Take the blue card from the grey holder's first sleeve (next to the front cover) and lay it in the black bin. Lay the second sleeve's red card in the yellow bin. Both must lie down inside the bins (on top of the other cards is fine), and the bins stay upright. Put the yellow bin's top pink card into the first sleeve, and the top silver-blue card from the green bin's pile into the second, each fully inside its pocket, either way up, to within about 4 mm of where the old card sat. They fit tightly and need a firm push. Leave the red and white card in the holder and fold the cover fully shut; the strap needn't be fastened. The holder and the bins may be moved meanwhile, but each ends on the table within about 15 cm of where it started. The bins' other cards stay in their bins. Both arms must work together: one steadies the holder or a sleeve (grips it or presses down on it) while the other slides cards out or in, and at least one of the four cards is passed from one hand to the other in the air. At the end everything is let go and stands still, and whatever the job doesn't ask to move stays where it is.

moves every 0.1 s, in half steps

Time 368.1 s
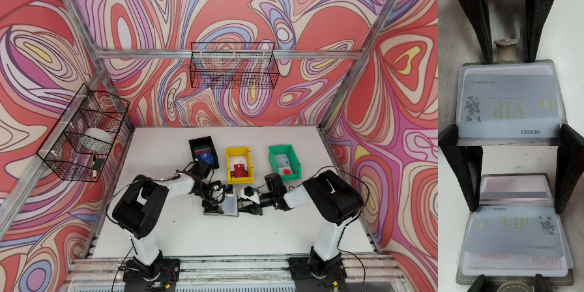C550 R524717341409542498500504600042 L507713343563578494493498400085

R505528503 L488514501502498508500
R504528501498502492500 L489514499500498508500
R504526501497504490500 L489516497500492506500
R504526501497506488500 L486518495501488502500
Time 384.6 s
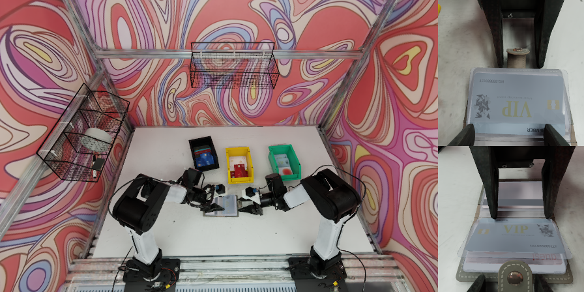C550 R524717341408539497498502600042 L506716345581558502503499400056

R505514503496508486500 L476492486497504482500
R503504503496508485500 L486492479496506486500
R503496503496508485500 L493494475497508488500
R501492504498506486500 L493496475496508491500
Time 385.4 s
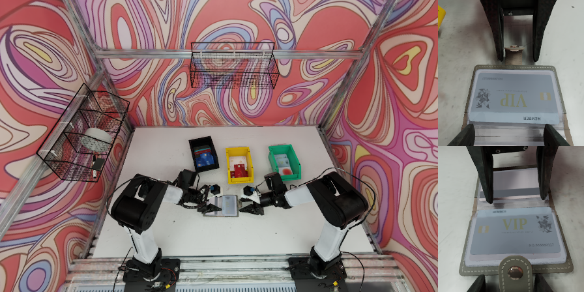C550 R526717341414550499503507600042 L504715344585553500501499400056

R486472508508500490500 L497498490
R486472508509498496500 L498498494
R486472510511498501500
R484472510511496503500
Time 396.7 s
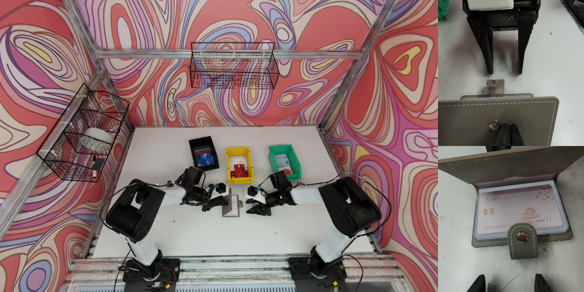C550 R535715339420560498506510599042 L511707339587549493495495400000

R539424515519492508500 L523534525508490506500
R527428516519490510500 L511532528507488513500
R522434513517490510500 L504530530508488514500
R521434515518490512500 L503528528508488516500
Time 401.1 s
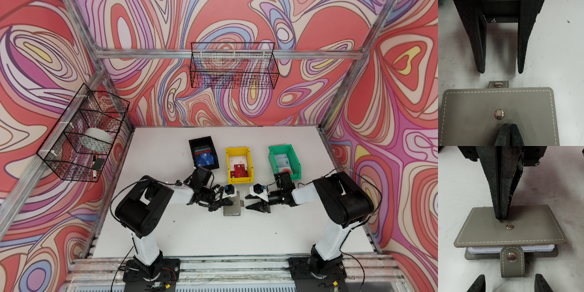C550 R532714343408540500501503600042 L516712341582557496498497400000

R467500507505498505500 L493510504
R477502506 L493510504
R488504509 L493510504
R491506506502502499495 L495510503
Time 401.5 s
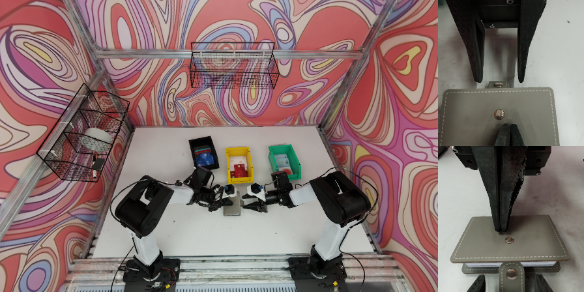C550 R529713343408538500501503600042 L516712341582557496498497400000

R493506506502500499495 L495510503
R493508504504500499494 L495510503
R495508503503500497494 L495510503
R495504505504500499494 L495510503
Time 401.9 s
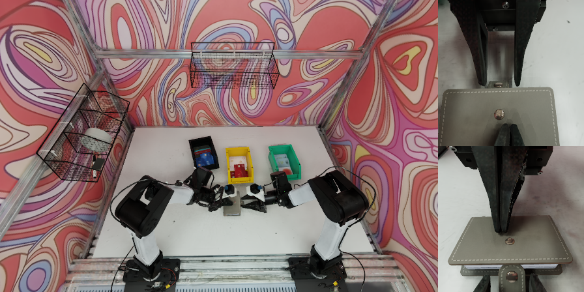C550 R528714343408538499500503600033 L516712341582557496498497400000

R497502505503502497494 L493510504
R500502506501502498494 L493510504
R499500504502500499494 L493510504
R501498504500500500494 L495510503
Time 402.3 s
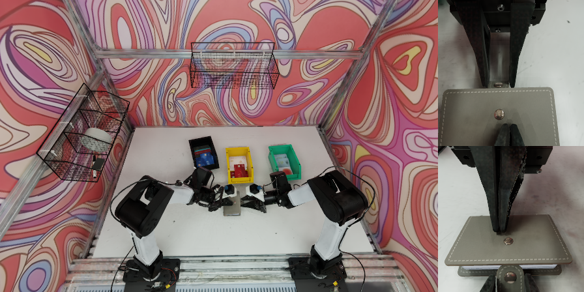C550 R528714343408539500501502600024 L516712341582557496498497400000

R501498502500500500494 L495510503
R501498502500500500494 L495510503
R501498502500500500494 L495510503
R501498502500500500495 L495510503
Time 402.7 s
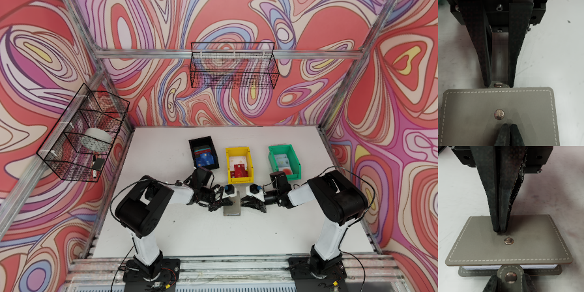C550 R528714343408539500501502600022 L516712341582557497498498400000

R501498502500500500495 L495510503
R501498502500500500507 L495510503
L495510503
L495510503
L495510503
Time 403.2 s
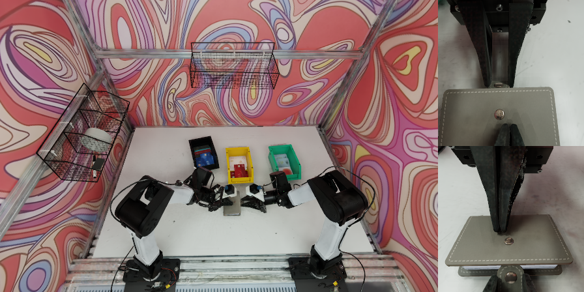C550 R528714344408539500501502600022 L516712341582557497498498400000

R506498500 L493510504
R513496501 L495510503
R512496499 L495510503
R516496498 L494514502
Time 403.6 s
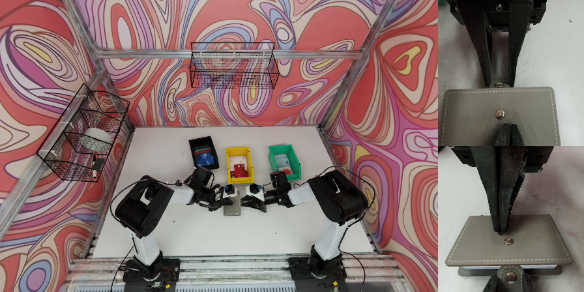C550 R529714344408539499500502600022 L516712342582558498498499400000

R522496496 L494518500
R522494496 L495520497
R517494494 L494524493495496503500
R513494493 L491528490493496504500
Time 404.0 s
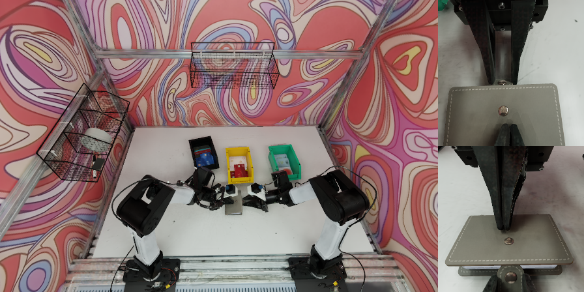C550 R530714344408540500500502600022 L517712343582557500498502400000

R510494491 L489528488491496504500
R508494492 L488528485489496507500
R508494490 L486528485489496507500
R506494490 L485528483489496507500
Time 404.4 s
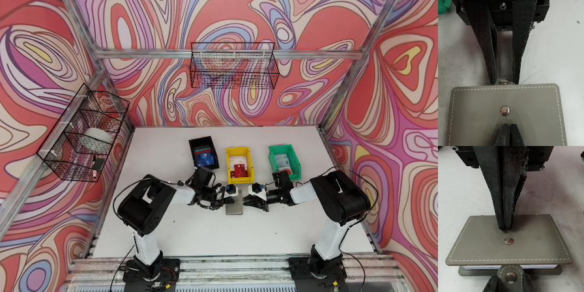C550 R531714345408540500501502600022 L518712344583556500498504400000

R504496491 L483528482487496507500
R501498489 L483528482487496507500
R499498490 L480530480486496508500
R500498492 L482528480486496508500
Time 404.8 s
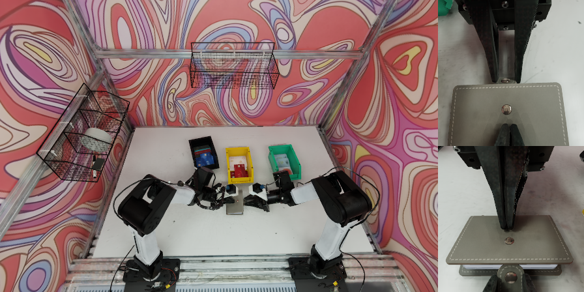C550 R532714344408540501501501600022 L518712344583556501498505400000

R498498492 L482528480486496508500
R498500492 L480528480486496508500
R498500492499498502509 L482528480486496508500
R498500494 L482528480486496510500
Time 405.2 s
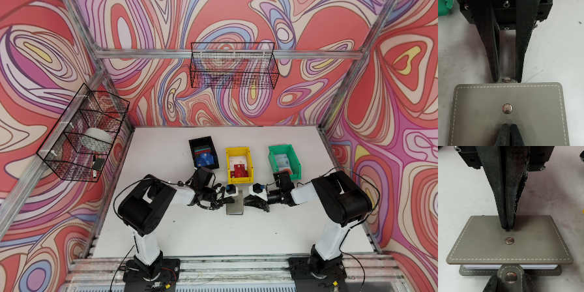C550 R532714344408540501501501600022 L518712344583556501499505400000

R498498494 L482528480486498510500
R498498494 L482528480486498508500
R498498494 L482528480486498508500
R498498494 L482528480486498508500
R497498495 L482528480486498508500
R499498496 L477528481486498508500
R501498498499498504500 L471528483486498508500
R503496497498498507500 L467528484486498508500
R505496497498498507500 L461528483485498506500
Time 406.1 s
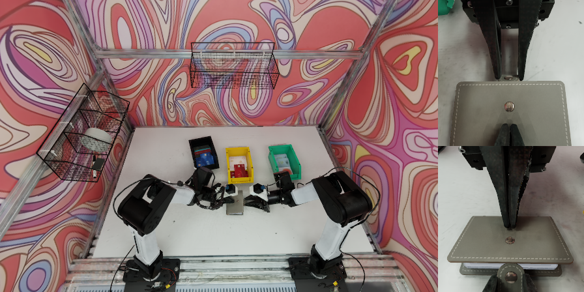C550 R532713344408538500501501600022 L517712344583556502499504400000

R505498497498498507500 L459528484485498506500
R504502501 L460526481487498505500
R505504503 L470524479487500505500
R503508505 L479518474488504503500
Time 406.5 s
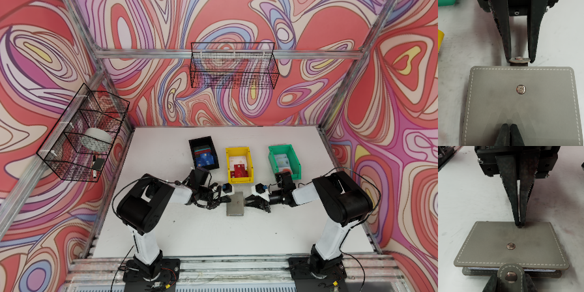C550 R532712343406534498499502600022 L514713346583556503501504400000

R504512507 L481516474488504503500
R504512507 L481518474486502504500
R504512507 L481518476486502504500
R504512507 L481518476486502504500
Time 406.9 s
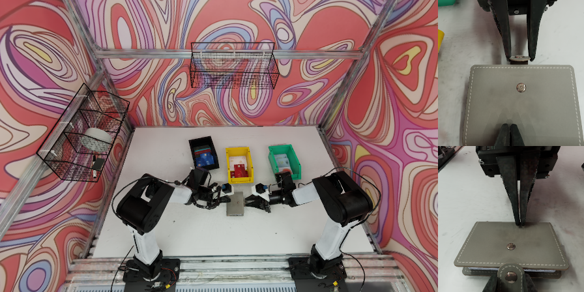C550 R532712343406534498499502600022 L513714346583556503501504400000

R504512507 L483518475486502504500
R502510508 L487516474486502504500
R502508508 L489514474488502503500
R502506508 L489514474488502503500
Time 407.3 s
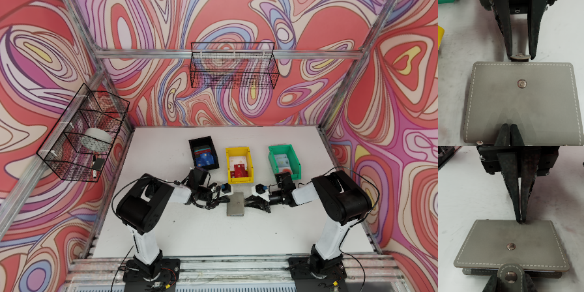C550 R532713343406534498498502600022 L513714346582557503501504400000

R502504508 L489514474488502503500
R502504508 L490514476488502503500
R502504508 L492512475488502503500
R502504508 L492512475488502503500
R500502506 L492512475488502503500
R500502506 L492512475488502503500
R500502506 L492512475488502503500
R500500506 L492512475488502503500
R500500506 L492512475488502503500
R500500506 L492512477488502503500
R500500506 L492512475488502503500
R500500506 L492512477488502503500
R500498506 L492512477488502503500
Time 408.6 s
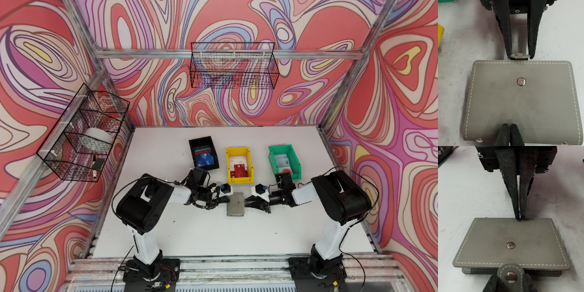C550 R533713343406535498499503600022 L513714346582557503502503400000

R500498506 L492512477488502503500
R499498504 L492512477488502503500
R499498504 L492512477488502503500
R499496504 L492512477488502503500
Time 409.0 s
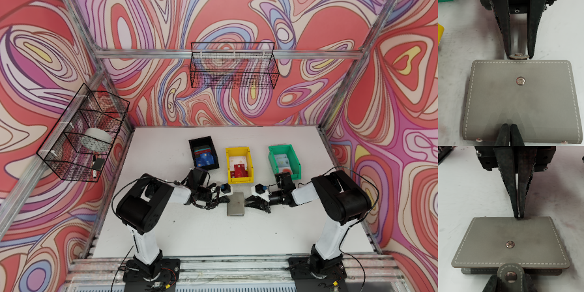C550 R533713343407536499500503600022 L513714346582557503502503400000

R499496504 L492512477488502503500
R499496504 L494510477488502503500
R499496504502500501522 L494510477488502503500
R499496504502500501522 L494512477488502503500
R499496498501498504513 L492510477488502503500
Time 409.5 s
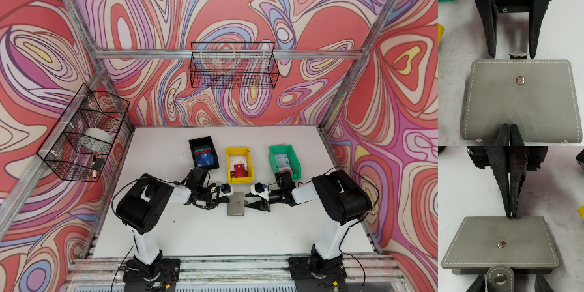C550 R533713345407537501502501600043 L512714346582557503502503400000

R499496488499496504500 L494510477488502503500
R498498484497496505500 L494510477488502503500
R498498484497496505500 L494510477488504503500
R498498484497496505500 L494510477488502503500
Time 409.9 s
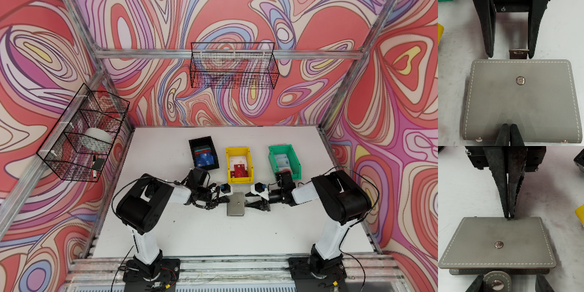C550 R533713345407537502502500600044 L512714346582557503502503400000

R500500484495496503500 L494510477488502503500
R525492483496496501500 L494510477488502503500
R550486485497498497500 L494510477488502503500
R567466489497498482525 L494510477488502503500
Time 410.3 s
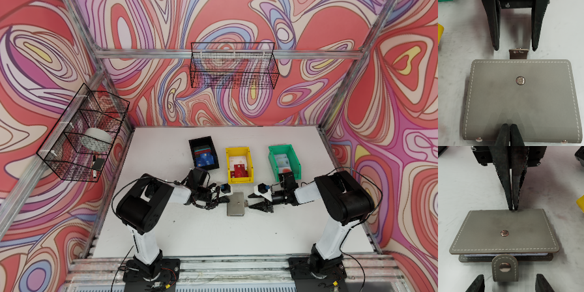C550 R536714344407537501502502600044 L512714346582557503502503400000

R568442491501496471525 L494510477488502503500
R549444489500492469513 L494510477488502503500
R559452481495494456522 L495492481488502503500
R571462471488496445522 L496474485488502503500
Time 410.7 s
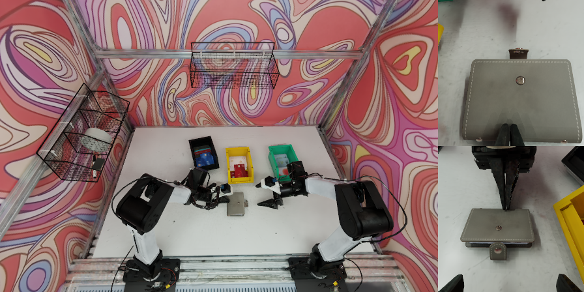C550 R545702347412548503502497600084 L512715345582558503502502400000

R561476472488496454511 L490450486490502503517
R540488473490496468500 L490420492493504498517
R522510467488496478500 L487384507506506490540
R516514475490498484500 L486370518512508484538
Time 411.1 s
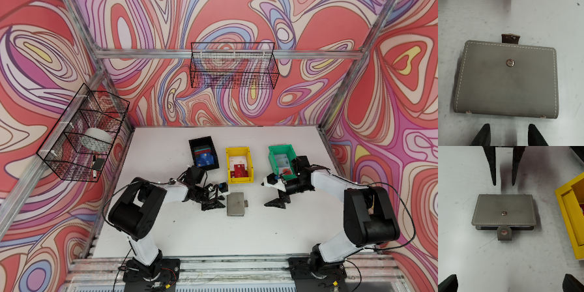C550 R550699345419559501501500600090 L507711343577564500505494400039

R512508484495498489500 L486382508512508484524
R510506489496498491500 L495410497509510485505
R508502492498498492500 L502418491506512484538
R505498497 L506418498508512483538
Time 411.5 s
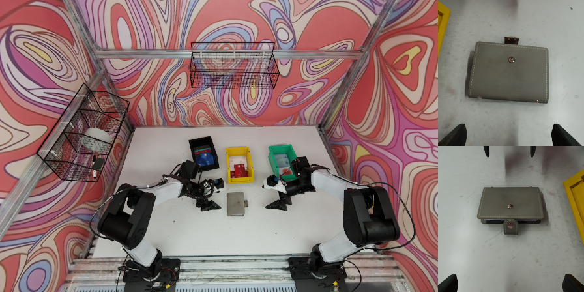C550 R551700343421562498500502600090 L502705343575566499505493400080

R502496501 L505410505511510480520
R500492506 L510408506515510478500
R500494506 L512410505515510478500
R499496504 L516414504513510478500
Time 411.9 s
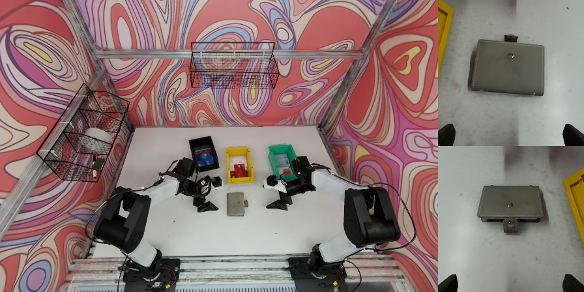C550 R551700343422563499499501600090 L499702343574567499505492400090

L516414506512510476500
L516414506512510476500
L516416506514510476500
L520420505514510476500
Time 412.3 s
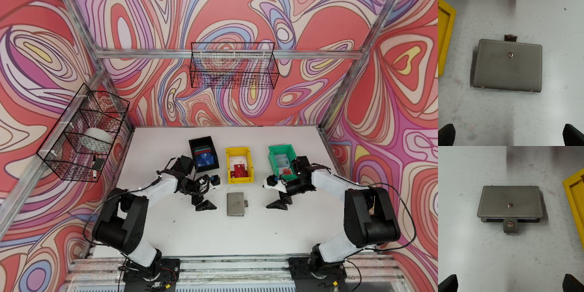C550 R551699344422563499499501600090 L498700343574568498505492400090

L524424506514510476500
L527426508514510476500
L527426509516510475500
L527428509516510475500
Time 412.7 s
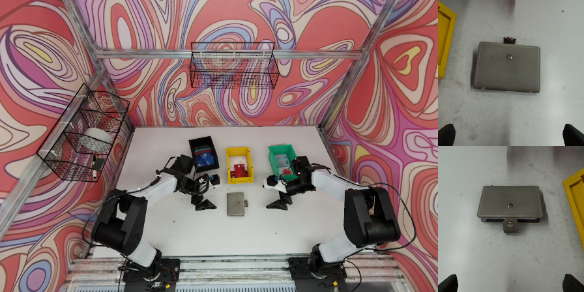C550 R551699344422563499499501600090 L498697343575567499504493400090

L524436506514508476500
L519454501508506481500
L512476499503506487500
L508490500500504492500
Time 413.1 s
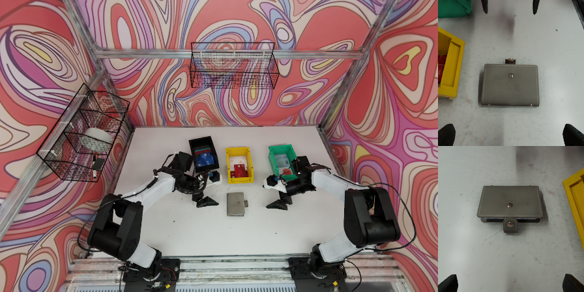C550 R552699344422563499499501600090 L500691344580560499501498400090

L504496501
hold
L499506502
L499506502
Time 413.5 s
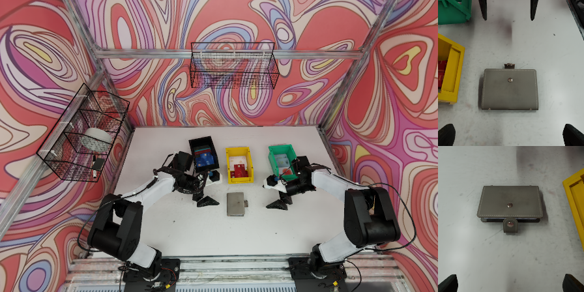C550 R552699344422563499499501600090 L501690344581558499500498400090

L499508502
L498506501
L498506501
L498506501
L498504501
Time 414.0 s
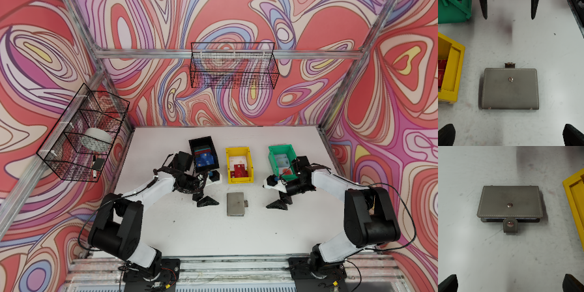C550 R552699344422563499499501600090 L501690344581559499500498400090

hold
hold
hold
hold
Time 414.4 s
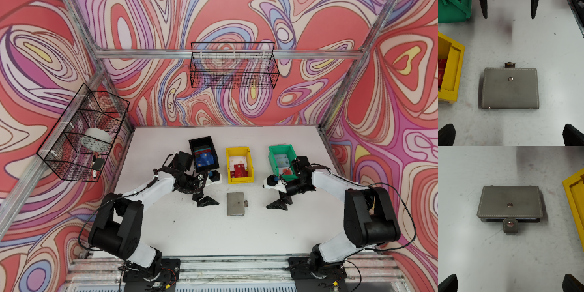C550 R552699344422563499499501600090 L501690344581559499500498400090

hold
hold
hold
hold
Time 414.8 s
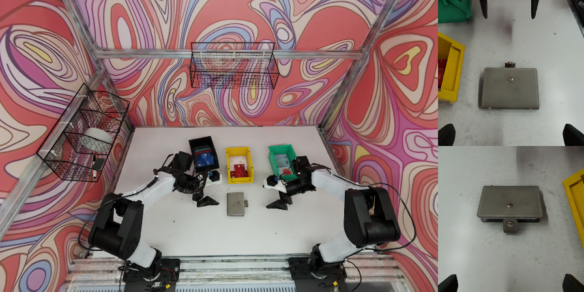C550 R552699344422563499499501600090 L501690344581559499500498400090

hold
hold
hold
hold
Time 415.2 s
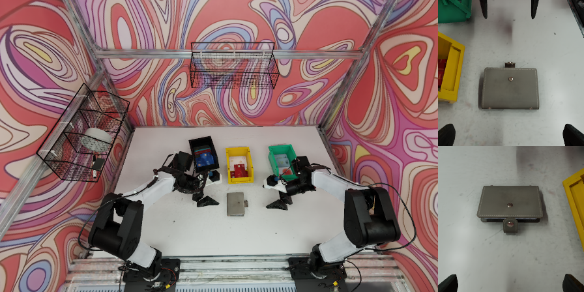C550 R552699344422563499499501600090 L501690344581559499500498400090

done
